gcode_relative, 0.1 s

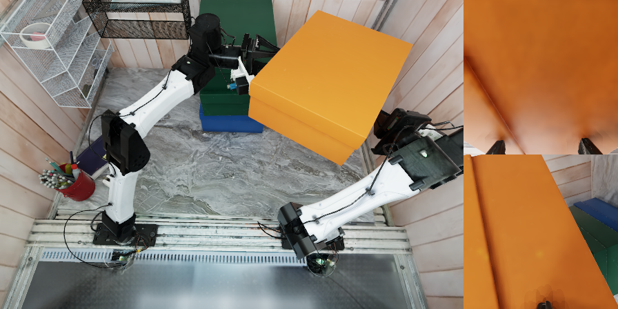R 198 -371 407, 95 12 -27, -29 22 -93, 0. L 352 -149 412, -16 -99 3, -2 -3 -100, 51. Camera -174 -43 860, 49 1 -87, 2 -100 0

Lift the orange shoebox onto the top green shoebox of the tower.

T1 G91 G1 X5.8 Y4.3 Z8.8 A-3.4 B-1.0 C1.7 S0.0
T2 G91 G1 X1.6 Y7.7 Z10.0 A-0.1 B-0.3 C0.4 S50.3
